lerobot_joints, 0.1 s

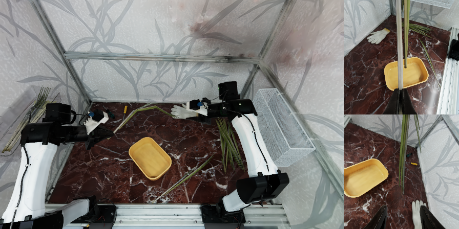R joints 8 89 103 -64 -50 -75, 337 -130 370, 29 81 -51, 90 -5 44, 44. L joints 6 68 84 -78 52 55, 239 198 347, 37 -75 -54, -89 -45 1, 6. Camera -109 -39 895, 64 -2 -77, 0 -100 3
{"right_j1.pos": 7.8, "right_j2.pos": 89.4, "right_j3.pos": 102.8, "right_j4.pos": -64.5, "right_j5.pos": -49.6, "right_j6.pos": -74.6, "right_grip.pos": 47, "left_j1.pos": 6.4, "left_j2.pos": 67.6, "left_j3.pos": 83.7, "left_j4.pos": -77.7, "left_j5.pos": 52.0, "left_j6.pos": 55.1, "left_grip.pos": 6}

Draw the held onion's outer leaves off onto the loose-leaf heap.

{"right_j1.pos": 7.8, "right_j2.pos": 89.4, "right_j3.pos": 102.8, "right_j4.pos": -64.5, "right_j5.pos": -49.6, "right_j6.pos": -74.6, "right_grip.pos": 48, "left_j1.pos": 6.5, "left_j2.pos": 67.7, "left_j3.pos": 84.8, "left_j4.pos": -78.0, "left_j5.pos": 54.7, "left_j6.pos": 55.9, "left_grip.pos": 3}
